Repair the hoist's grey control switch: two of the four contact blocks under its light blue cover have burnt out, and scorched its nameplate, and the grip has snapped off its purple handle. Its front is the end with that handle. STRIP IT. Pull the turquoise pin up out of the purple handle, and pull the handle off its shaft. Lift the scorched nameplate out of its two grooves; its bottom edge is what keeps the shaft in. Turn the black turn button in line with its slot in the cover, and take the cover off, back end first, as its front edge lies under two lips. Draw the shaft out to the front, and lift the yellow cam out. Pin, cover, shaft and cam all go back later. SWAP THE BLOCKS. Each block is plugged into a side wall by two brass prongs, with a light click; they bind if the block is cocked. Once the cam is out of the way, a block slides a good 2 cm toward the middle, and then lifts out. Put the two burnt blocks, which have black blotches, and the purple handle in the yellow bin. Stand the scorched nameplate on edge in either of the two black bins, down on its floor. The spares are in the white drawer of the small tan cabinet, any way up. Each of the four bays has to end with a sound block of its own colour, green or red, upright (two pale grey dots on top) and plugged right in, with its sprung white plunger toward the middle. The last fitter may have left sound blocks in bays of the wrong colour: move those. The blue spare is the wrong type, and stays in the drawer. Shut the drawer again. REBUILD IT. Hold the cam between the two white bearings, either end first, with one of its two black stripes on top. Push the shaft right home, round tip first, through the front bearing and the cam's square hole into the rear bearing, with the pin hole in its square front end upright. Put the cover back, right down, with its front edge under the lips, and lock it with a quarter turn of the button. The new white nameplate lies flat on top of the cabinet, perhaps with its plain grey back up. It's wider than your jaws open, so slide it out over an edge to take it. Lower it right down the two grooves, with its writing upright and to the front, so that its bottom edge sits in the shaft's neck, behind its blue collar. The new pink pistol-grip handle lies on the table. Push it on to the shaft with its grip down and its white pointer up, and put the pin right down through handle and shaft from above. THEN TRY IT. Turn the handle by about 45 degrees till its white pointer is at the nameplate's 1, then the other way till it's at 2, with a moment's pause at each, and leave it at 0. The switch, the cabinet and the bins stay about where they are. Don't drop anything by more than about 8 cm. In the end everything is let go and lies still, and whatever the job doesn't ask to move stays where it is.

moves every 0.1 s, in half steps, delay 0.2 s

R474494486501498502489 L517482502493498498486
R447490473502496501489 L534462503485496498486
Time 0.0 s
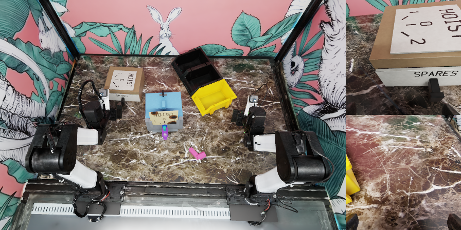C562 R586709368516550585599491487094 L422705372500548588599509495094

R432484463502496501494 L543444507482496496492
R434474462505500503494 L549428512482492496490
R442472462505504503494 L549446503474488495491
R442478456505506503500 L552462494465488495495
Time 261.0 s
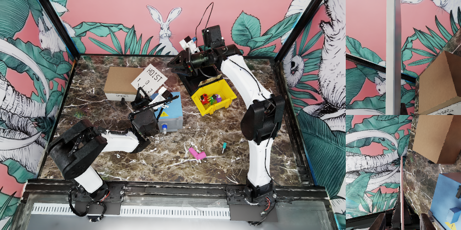C562 R494655382407536502536592514035 L465667366469500595535593512003

R499496498 L505484503
R500496500 L502488501
R502496499 L502492499
L500494500
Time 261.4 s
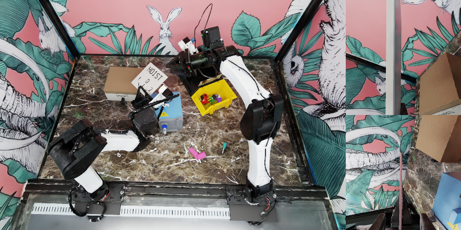C562 R493655381406535500534593515035 L466666367468499595535593512003

L500492500
L499492498
L499494498
L499494498
L498494499
L498496501
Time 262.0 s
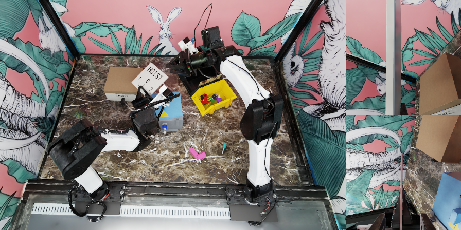C562 R493655381406534500534593515035 L466666367468500595535593512003

hold
hold
hold
R479498499
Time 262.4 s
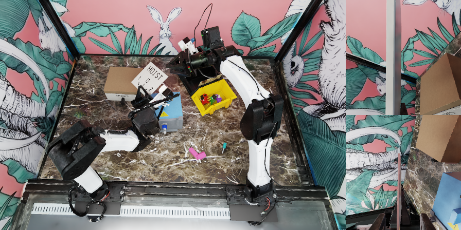C562 R493655381406534500534593515035 L466665367468499595536593513003

R460498498502504499500
R460498498
R459506503
R469506508501506498500
R475508515503506497500
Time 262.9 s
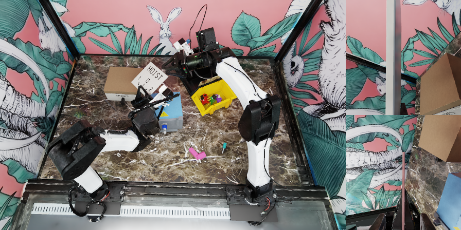C562 R488655379406534498533593515035 L466665367468499595536593513003

R477514515501506498500
R477516515
R476518517
R478522516
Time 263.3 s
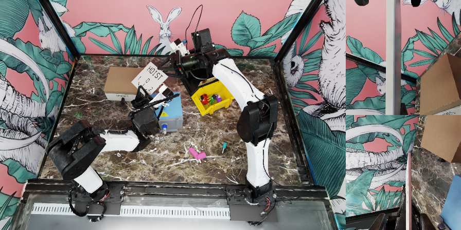C562 R485654379406534499533593515035 L466665367468499595536593513003

R480526518
R481526515
R483526513501502496500
R485524514
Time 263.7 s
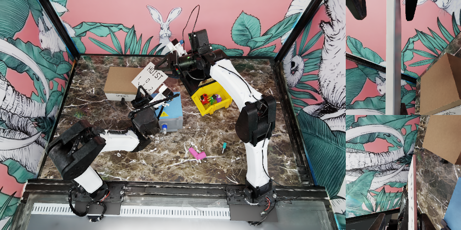C562 R482655379406534499533593515035 L466665367468499595536593513003

R490524515
R492518517
R494512516
R495508514
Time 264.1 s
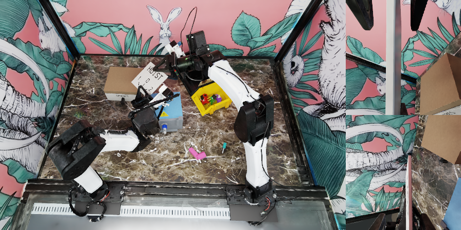C562 R481657378406534499534593514035 L466665367468499595536593513003

R494508514
R495508512502504499465
R496504509502502499465
R497502505502502499486
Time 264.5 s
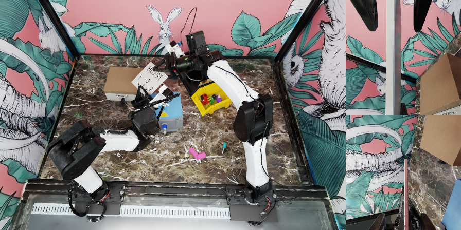C562 R480657380406535499534593514025 L466665367468499595536593513003

hold
hold
hold
hold
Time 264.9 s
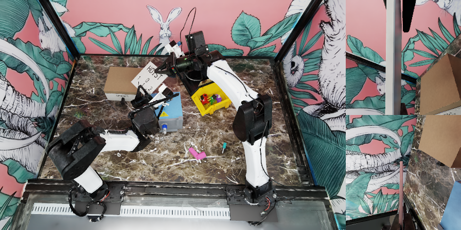C562 R480658380406535500535593515003 L465664367468499595537592513003

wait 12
L501502498
L501502498
hold
L502502499499500502514
L502502499499500502513
L502502499499500502510
R504498493502494501498
R506500490502492501498 L494500502
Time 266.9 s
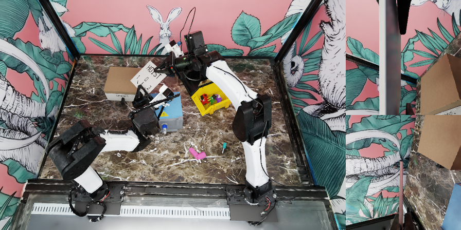C562 R479658381407536503536592513003 L466665367469499595535593512014

R506500490502492501498 L494500502
R506500490501492502498 L496500501
R503500489499492502498 L496500501
R503500489498494501498
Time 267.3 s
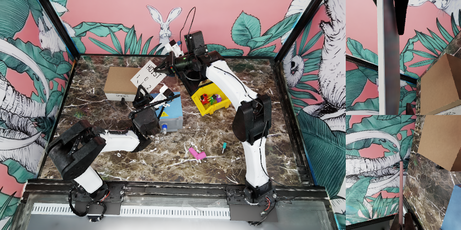C562 R479658381407536503536592515003 L466665367469499595534593512014

R502502491
R501502496 L507500471
L516502444
L517502427499500498500
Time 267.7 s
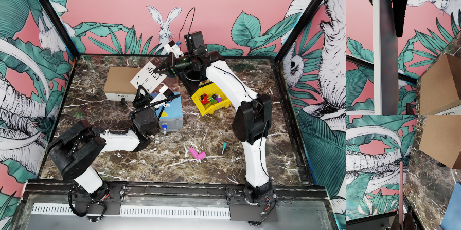C562 R479658380406535500535592516003 L466665367469499595534593512014

L512502422499502498500
R503490489514492498498 L500498432498506499500
R505486474526482495498 L495494437496510499500
R508486461537474492498 L492494442496514499500
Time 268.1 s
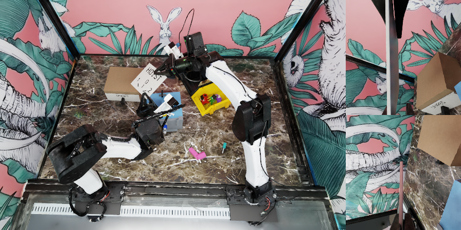C562 R479659379407536499536592515003 L471666357472500596535593510015

R512484451542470488498 L495498443494516500500
R515492450546470485498 L495506445494516500500
R520496451549470482498 L492506448493516498500
R521494449549472482498 L493508452493514498500
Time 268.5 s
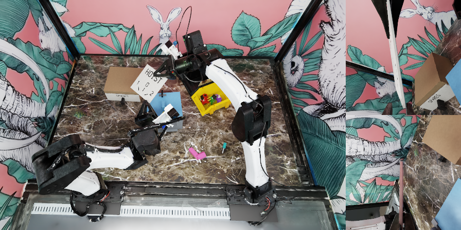C562 R479657374408538492534589532003 L473665348481502598535594505015

R521488449549470482498 L494518456492514502500
R518486443549470482498 L495524460491514505500
R517474439552468484498 L493526460491514505500
R519476439552468484498 L493526450491518505500
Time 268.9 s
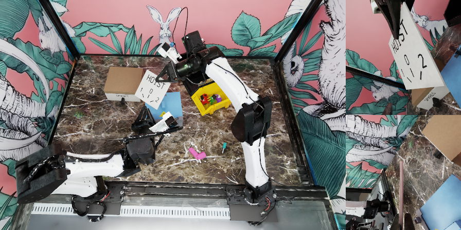C562 R482658368412546487531576557003 L473664340491504599537593499015

R522472438551470482498 L494528441489522505500
R525468439553470483498 L497538428487528506500
R527466439553470483498 L497546420485530506500
R526468443550470484498 L494558417486532508500
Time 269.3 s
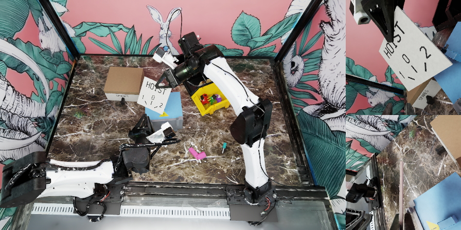C562 R482659361417554484526562574003 L474665333501507600538592493015

R525478446545472484498 L490566418485530512500
R523486456538478486498 L485564436487522514500
R524490458535480484498 L483568438489522513500
R525492456533480485498 L479572437489522513500
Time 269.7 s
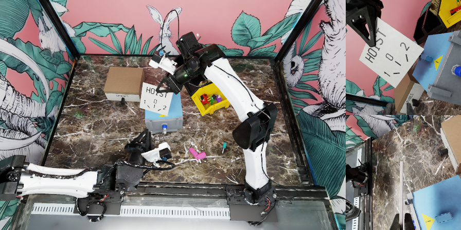C562 R483656354422561484515542589003 L476669319523513596536591479015

R525498456531482483498 L479572437491522513500
R525504456531482483498 L478572444491522511500
R526508460529482484498 L475572453492518508500
R525508464529484486498 L473570462494516508500
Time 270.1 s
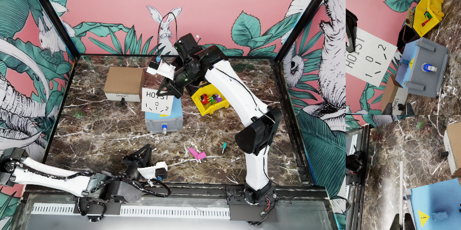C562 R484655349426566486506527596003 L478676307540520589529590467015

R522504473524488487498 L475556476497510505500
R519514478530486488498 L475536492
R516520481534482487498 L478522504503496503500
R516522483532484487498 L481512507505494503500
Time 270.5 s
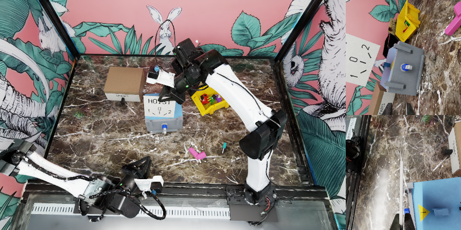C562 R486657344430570487498516599003 L477685300550525583523588459015

R512516491525490491498 L482510509505494505500
R512510499519496495498 L484506509507496504500
R513510501514500496498 L484504509507496504500
R512508499512500497498 L486502508507496502500
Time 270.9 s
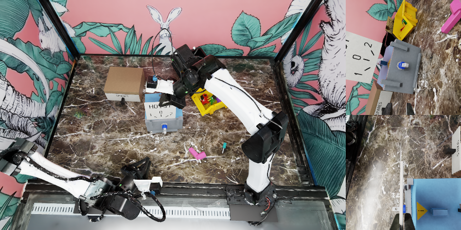C562 R486661342434574488490507599003 L477686300550527582523588458015

R512508497510502497498 L489502507505496503500
R512508497510502497498 L493502504
R512502497510502497498
R512496497510502497498
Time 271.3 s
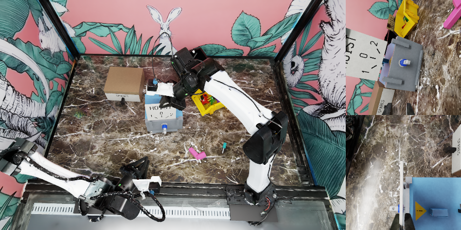C562 R487665342435575489488505599003 L475687301548525584522589460015

R512490497510504497498
R511490495508504498498
R513492494507504496498
R513492494505504496498
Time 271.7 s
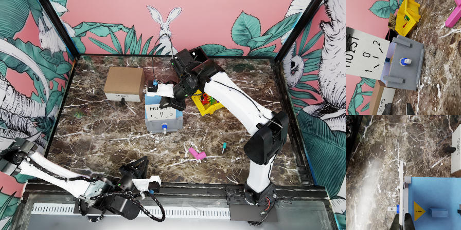C562 R486665342435575490488503599003 L475687301548525584523589461015

R509494495
R505496496
hold
R502506499
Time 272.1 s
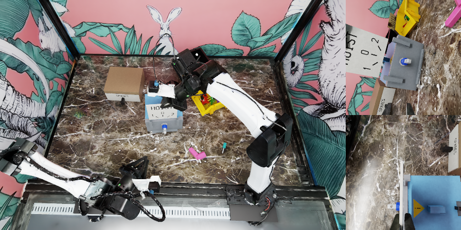C562 R488664342435576492489500599003 L475687301548525584522589461015

R500504500
hold
hold
hold
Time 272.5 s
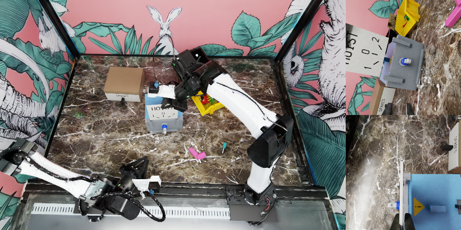C562 R488664342436576493489500599003 L475687301548525584522589461015

R501504502
R501508504
R501508504
R501506504
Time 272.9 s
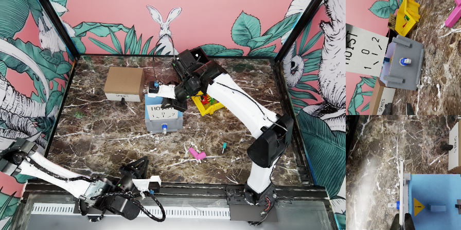C562 R488665342436576493490501599003 L475687301548525584522589461015

R501502504
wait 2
R502502501
R501508502
R500514500
R500514500
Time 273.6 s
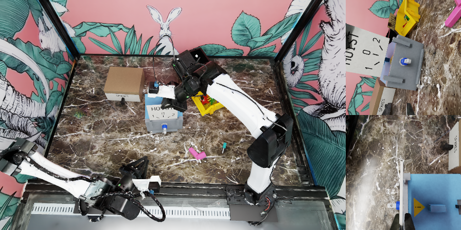C562 R488665342436576493490501599003 L475687301548525584522589461015

R500512500
R500510500
R500510500
R500512500
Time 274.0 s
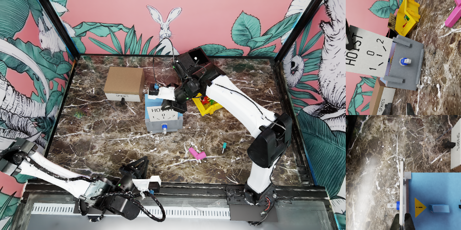C562 R488668342436576492489501599003 L475687301548525584522589461015

R499512498
R499510498
R499508498
R501508498
